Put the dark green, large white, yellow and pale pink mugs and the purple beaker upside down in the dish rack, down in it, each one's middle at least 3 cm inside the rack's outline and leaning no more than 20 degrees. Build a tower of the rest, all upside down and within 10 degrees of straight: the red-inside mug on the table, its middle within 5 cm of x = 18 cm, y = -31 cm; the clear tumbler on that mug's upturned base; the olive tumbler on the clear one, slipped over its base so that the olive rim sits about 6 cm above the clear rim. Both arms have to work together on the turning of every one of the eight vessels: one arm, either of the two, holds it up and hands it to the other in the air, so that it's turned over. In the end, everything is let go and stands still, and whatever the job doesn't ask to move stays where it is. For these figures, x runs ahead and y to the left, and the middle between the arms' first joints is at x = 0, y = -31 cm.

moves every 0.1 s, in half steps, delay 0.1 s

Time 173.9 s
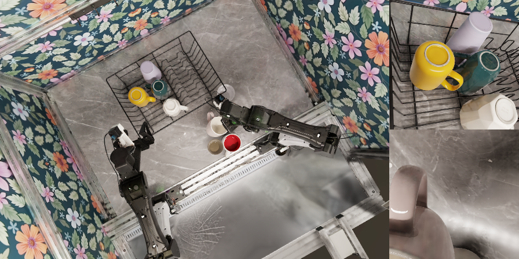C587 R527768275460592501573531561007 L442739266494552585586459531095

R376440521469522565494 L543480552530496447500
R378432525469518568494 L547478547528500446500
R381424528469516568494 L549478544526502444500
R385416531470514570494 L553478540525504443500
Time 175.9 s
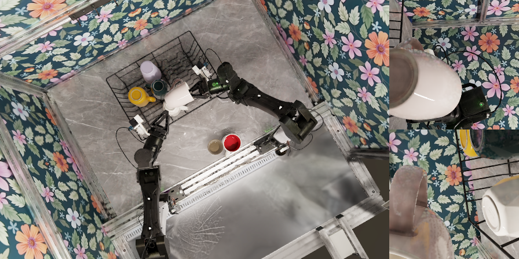C587 R489754300405521477523597496007 L472733278538506592507400504095

R506428499510482536494 L521500499500508484500
R505432497511486532494 L517502501500506487500
R502436491514488527494 L510500503501504493500
R502436488514490524494 L508500503
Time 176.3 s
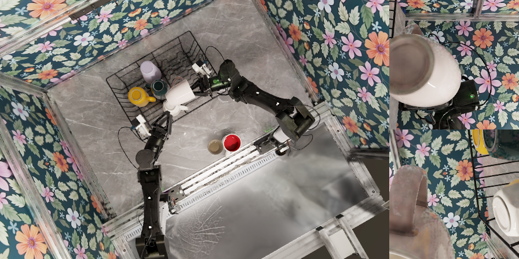C587 R490752302405514473517598493007 L474733277541503591500400503095

R502438488515490522494 L506502505
R502442488517492521494 L506504505
R500444490515492520494 L506504505
R501448493516494518494 L505504504
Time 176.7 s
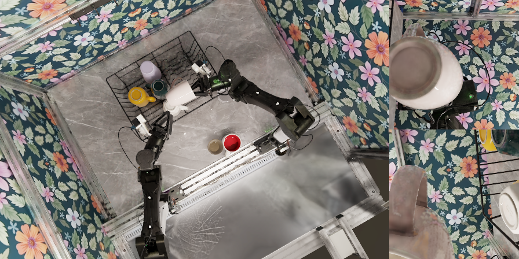C587 R490750301405512471514599494007 L475733277542502591499400503095

R501454496513496516494
R500460497511498512494
R500466500510500510494
R500472500507500508494
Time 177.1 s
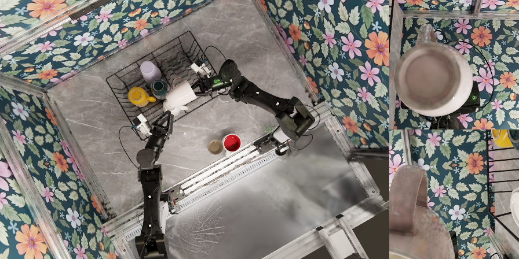C587 R490747300405508469510600498007 L475733278542502591499400503095

R499478502506502505494
R499486502
R499496502
R499504504
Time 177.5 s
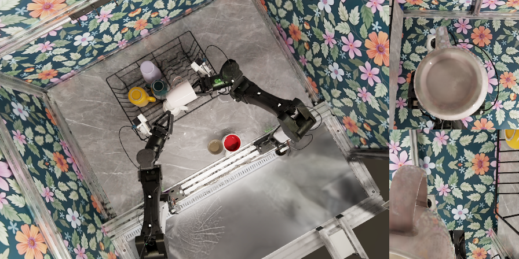C587 R490744300405506469506600501007 L475733278542502591499400503095

R499508504
R498508503
R498508503
R499508502
R500508503
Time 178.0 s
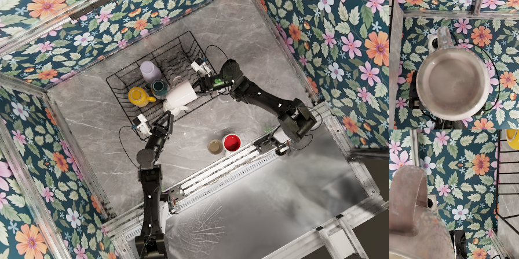C587 R490743300405506470506600501007 L475733278542502591499400503095

R499506502
R500504500
hold
hold
